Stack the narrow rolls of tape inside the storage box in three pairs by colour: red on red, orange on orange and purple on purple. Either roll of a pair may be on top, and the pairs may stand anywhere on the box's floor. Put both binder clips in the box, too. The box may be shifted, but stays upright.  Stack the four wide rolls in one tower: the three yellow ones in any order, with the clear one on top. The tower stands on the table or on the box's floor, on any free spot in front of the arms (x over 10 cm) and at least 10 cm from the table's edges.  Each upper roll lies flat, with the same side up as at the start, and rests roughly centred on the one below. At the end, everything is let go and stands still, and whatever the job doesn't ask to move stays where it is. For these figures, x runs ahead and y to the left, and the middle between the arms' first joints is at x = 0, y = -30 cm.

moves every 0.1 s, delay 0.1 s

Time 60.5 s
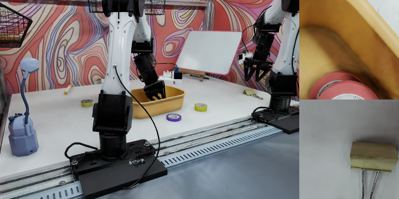C519 R614565497486599506593512534057 L513578452543590493490497401053

L504501507503498498490
L504499507502498498490
L504499506502498498490
L504499505
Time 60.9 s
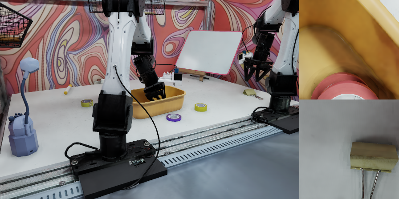C519 R614565497486599506593512534057 L513578453544590495490499400053

L504499504
L504499503
L503499502
L502499501
